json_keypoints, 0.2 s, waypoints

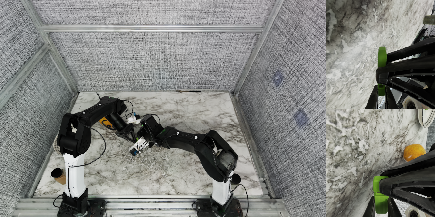R 320 64 103, 40 57 -72, 40 60 69, 17. L 297 96 106, -42 -58 -70, -35 -61 71, 7. Camera -138 -56 893, 64 0 -77, 0 -100 0
{"right": {"points": [272.3, -4.3, 190.2, 312.4, 52.5, 90.7, 327.2, 74.8, 116.3]}, "left": {"points": [347.0, 165.7, 189.5, 292.1, 87.6, 115.5, 301.5, 104.1, 96.2]}}

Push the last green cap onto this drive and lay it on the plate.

{"right": {"points": [254.6, 7.0, 189.4, 286.2, 75.9, 95.9, 293.8, 88.3, 109.7]}, "left": {"points": [362.5, 160.1, 195.1, 319.1, 78.0, 118.5, 327.7, 89.2, 104.3]}}
